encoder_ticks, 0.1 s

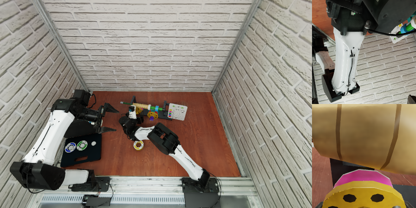R joints 56 143 94 30 66 11, 451 79 95, 97 -21 -14, -19 -97 11, 76. L joints -3 78 83 -80 55 -93, 242 153 305, 10 -82 -56, 98 -2 21, 93. Camera -112 -58 881, 63 0 -78, 1 -100 0
2681,3673,3120,2387,2804,2175,76,2017,2937,2992,1142,2668,989,93

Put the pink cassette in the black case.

2688,3660,3105,2380,2815,2181,69,2017,2937,2992,1142,2668,989,93
